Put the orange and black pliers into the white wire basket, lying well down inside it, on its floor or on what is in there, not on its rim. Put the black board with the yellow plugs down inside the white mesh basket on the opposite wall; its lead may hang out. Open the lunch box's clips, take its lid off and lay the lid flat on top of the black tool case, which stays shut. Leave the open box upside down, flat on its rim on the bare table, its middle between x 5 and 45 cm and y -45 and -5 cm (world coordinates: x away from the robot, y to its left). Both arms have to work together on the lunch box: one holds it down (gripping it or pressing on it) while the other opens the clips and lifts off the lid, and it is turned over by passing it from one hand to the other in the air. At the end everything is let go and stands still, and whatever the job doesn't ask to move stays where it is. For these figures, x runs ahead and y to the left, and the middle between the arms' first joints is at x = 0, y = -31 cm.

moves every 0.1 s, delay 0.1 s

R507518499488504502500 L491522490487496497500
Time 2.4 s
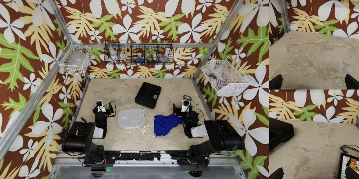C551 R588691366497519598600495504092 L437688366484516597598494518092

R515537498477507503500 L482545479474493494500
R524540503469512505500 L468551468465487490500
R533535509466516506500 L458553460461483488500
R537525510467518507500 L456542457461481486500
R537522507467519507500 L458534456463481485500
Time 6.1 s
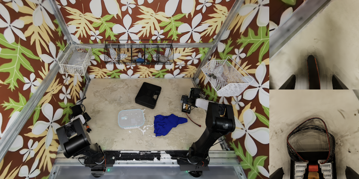C551 R617711384522582553592500461083 L393715343466588534570500571043

R497506497499498500460 L503507497499502500467
R497506496499498500460 L503507496499502500485
R497506496499498500460 L503507496498502500486
R497506496498499500460 L504507495498501500486
R497506495497499501490 L504506495498501499486
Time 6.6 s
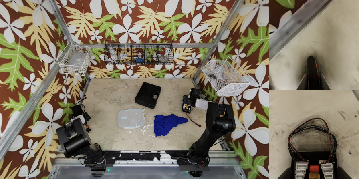C551 R617711384523580555593500462068 L392715344465586536571499570016

R497506495497499501490 L504506494497501499490
R497506495497499501490 L504506494497501498490
R498506495497499501490 L504507494497500498490
R498505495497499501490 L504507494497500498490
R498505495497499501490 L504507494497500498490
R498505495 L504506494497500498490
R498505495 L504506494497500498490
R498505495 L504506494497500498490
R498505495 L504507494497500498490
R498502495 L504504494497500498490
R498500495 L504501494497500498490
R497493494496500500490 L506494493496501499490
R497486493496500500490 L508487493495501500490
R493475491494499500490 L517475496494505504490
R491464490494499499490 L523464501494509508490
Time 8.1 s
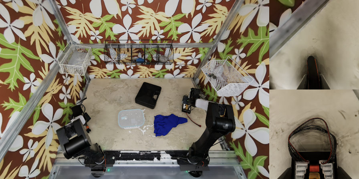C551 R617711384522581554593499463068 L393714343465587535571500570016

R488450497497498498490 L526448514498514513490
R486437506502497497490 L523436523503515517490
R488424516508497496490 L518429528506517519490
R491415522513498495490 L516427528507518519490
R493414523515498495490 L512425528507518519490
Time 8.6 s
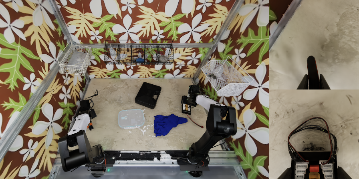C551 R611706377518590541595496468068 L407702347465585539584510553016

R493418520514498495490 L510423529508518520490
R494421518513498495490 L507420531509518520490
R495421517513499495490 L504418530510518520490
R495418515514499496490 L502416530510518520490
R495416514514499496490 L502415530511519521490
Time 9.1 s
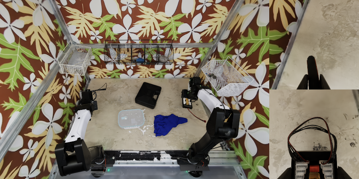C551 R606686381516589544597495474068 L413678359463575555593525528016

R495413511515498496490 L503415530511519521490
R495412510515498497490 L504417529511520521490
R495411507515497498490 L507418529510520520490
R495410505515497499490 L510419529510521519490
R496413503515496499490 L514418528511522519490
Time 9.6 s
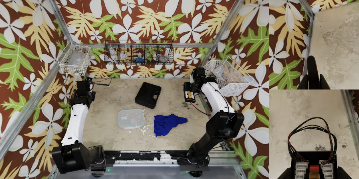C551 R604665383515586548597495478068 L414654370464562570590544508016

R497418502514496500490 L517417526512523518490
R502426501513496500490 L519417524513523518490
R506432502512496501490 L521416524513523518490
R511440502512496501490 L521416523514523519490
R517443502512496501490 L522416523514523520490
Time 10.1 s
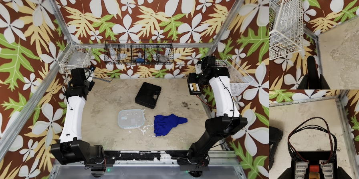C551 R603642383511582556599498484068 L419631380473550583579560490016

R521447504513497500490 L519416520516521519490
R524448506515498499490 L517416519517519518490
R522454508515500498490 L513426513516514513490
R518459508515501498490 L509436507515509509490
R510465507514500498490 L507453500512506506490
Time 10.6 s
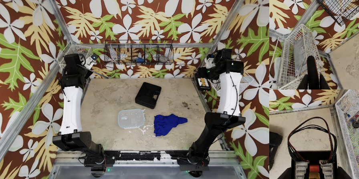C551 R613632384509580560599500485068 L423609390484536592563575481016

R504469506513500498490 L505464496510503504490
R502469505513500498490 L504469495509502503490
R501469506513501498490 L503468495510501502490
R502469506513501497490 L503467495510501502490
R502468506513501497490 L503466496511501501490
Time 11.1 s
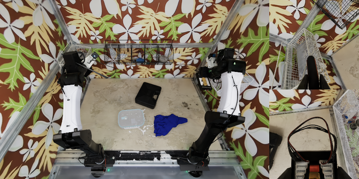C551 R614631384508580560599500486068 L424607391486535593561577480016

R502470506513501497490 L503469496510501501490
R502474506511501498490 L503476497508501501490
R502482504508501499490 L502484498506501501490
R501486501506501499490 L502489497504501500490
R501492500504501499490 L502492497503500500490
